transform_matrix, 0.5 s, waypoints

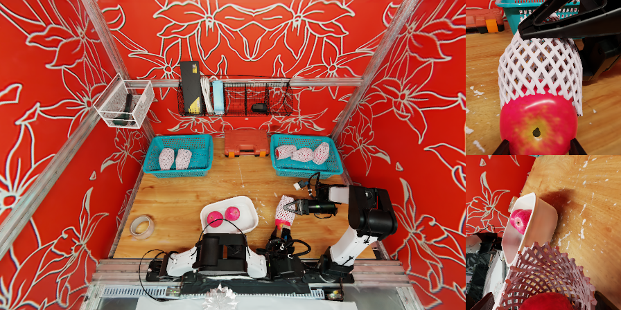R 242 -176 74, 8 96 -26, 45 -27 -85, 77. L 151 -148 41, 93 -29 -22, -30 -95 0, 48. Camera -126 57 875, 64 1 -77, 1 -100 -1
right matrix: 0.890 0.449 0.083 0.242 0.044 -0.266 0.963 -0.176 0.455 -0.853 -0.257 0.074; gripper: 0.077
left matrix: 0.207 -0.302 0.931 0.151 -0.064 -0.953 -0.295 -0.148 0.976 0.002 -0.217 0.041; gripper: 0.048

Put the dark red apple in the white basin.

right matrix: 0.890 0.448 0.083 0.242 0.044 -0.266 0.963 -0.176 0.454 -0.853 -0.256 0.074; gripper: 0.072
left matrix: 0.204 -0.303 0.931 0.154 -0.063 -0.953 -0.296 -0.148 0.977 0.002 -0.214 0.035; gripper: 0.097
